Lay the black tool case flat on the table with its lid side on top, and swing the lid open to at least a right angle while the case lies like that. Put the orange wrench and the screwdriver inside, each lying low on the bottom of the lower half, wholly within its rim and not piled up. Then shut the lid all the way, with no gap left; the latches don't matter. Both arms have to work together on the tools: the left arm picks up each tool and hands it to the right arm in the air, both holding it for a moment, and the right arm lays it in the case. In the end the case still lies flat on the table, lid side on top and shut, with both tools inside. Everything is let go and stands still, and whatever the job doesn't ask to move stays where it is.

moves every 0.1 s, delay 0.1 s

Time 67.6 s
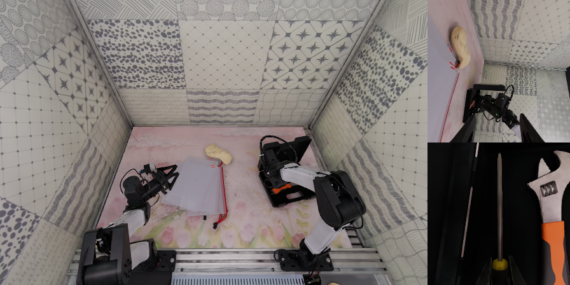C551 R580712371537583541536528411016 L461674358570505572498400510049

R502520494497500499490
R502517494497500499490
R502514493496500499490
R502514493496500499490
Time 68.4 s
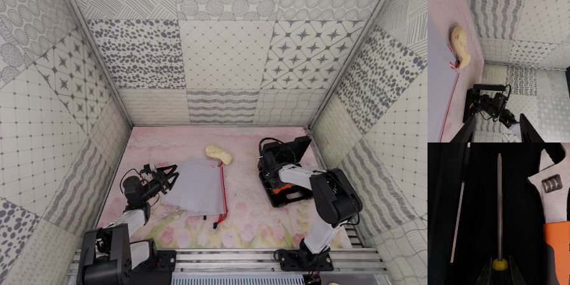C551 R580716370538583540536527411016 L461674358570505572498400510049

R500503498
hold
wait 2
R500500500500500501515
R500500500500500501515
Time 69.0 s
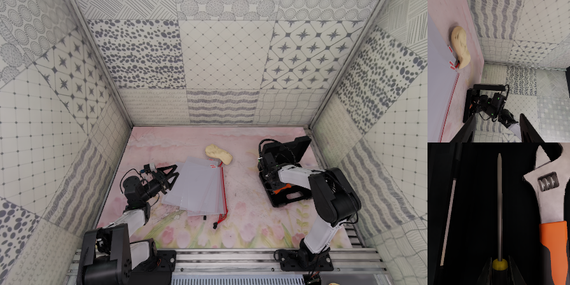C551 R581717370538584539536525410017 L461674358570505572498400510049

R500500500500500501513
R501502496
R501502496
R501502496
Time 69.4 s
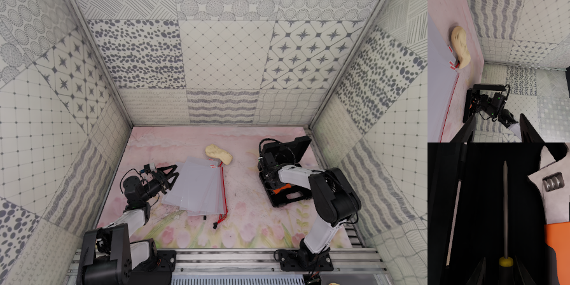C551 R580717371538583541536528411030 L461674358570505572498400510049

R502489492
R502476488
R503463487
R502453491502499501500
R503449498504500503500
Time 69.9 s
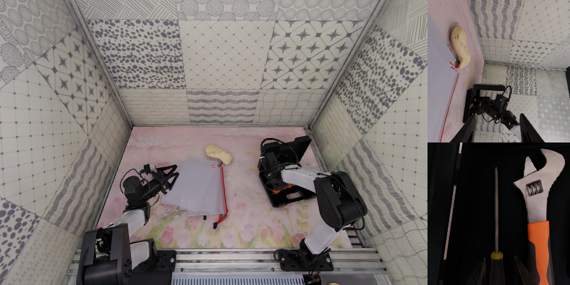C551 R582712367538585538536524410030 L461674358570505572498400510049

R504448503506500504500
R506448506507501505516
R505449507507500505516
R505448508507500505508
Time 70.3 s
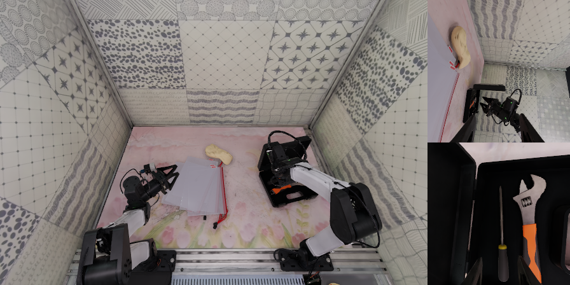C551 R584699366535584540533529410041 L461674358570505572498400510049

R504448509507500506500
R504448509508500506500
R504448508508500506500
R504448507508500506500
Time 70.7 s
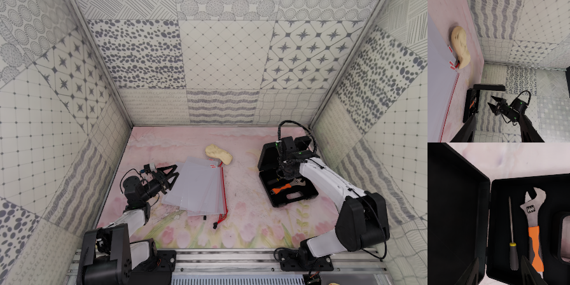C551 R587686369532584544529535411045 L461674358570505572498400510049

R504447507508500507500
R504446509509499507500
R503447510509499507500
R499453518509499506500
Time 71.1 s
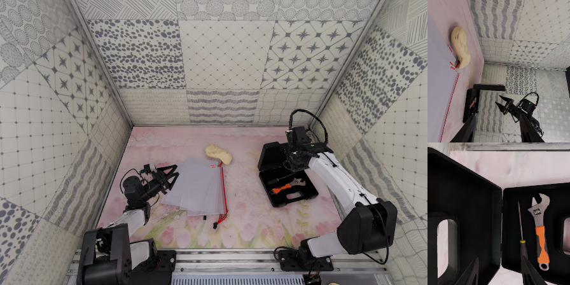C551 R590673372527584548525542413045 L461674358570505572498400510049

R495459526508499506500
R492473528507499505500
R492486524504499503500
R493493517503499502500
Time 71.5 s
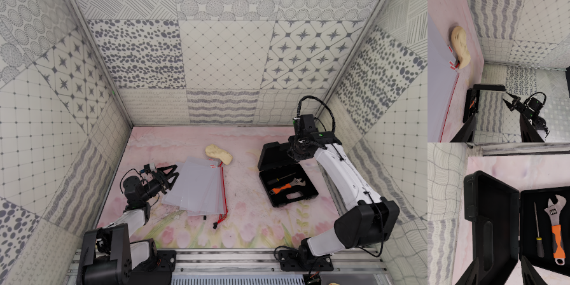C551 R589663378523582553522548415045 L461674358570505572498400510049

R494489516504500502500
R494486516506500502500
R494485517506500502500
R494486516506500502500
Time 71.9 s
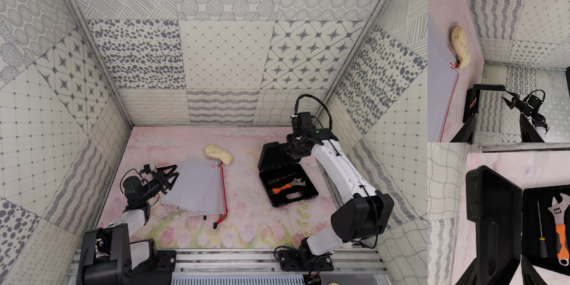C551 R589664381522583552522547415045 L461674358570505572498400510049

R494486516506500502500
R495487513506501502500
R495487511506501502500
R495487509506501502500
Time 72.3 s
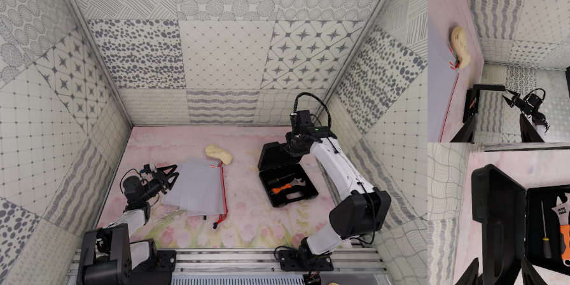C551 R588664383522583552522548415045 L461674358570505572498400509049

R495487509506500502500
R496487509506500502500
R496489508505500501500
R497492506504500501500
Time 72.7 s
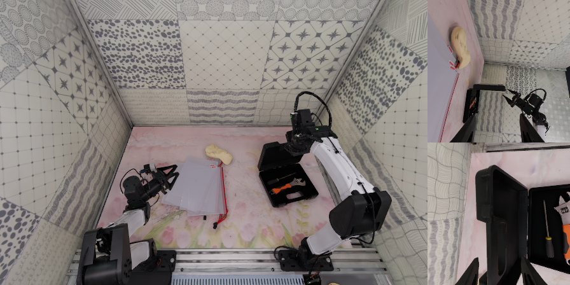C551 R588662384522582554521550416045 L461674358570505572498400509049

R498496504
R499499502
hold
hold
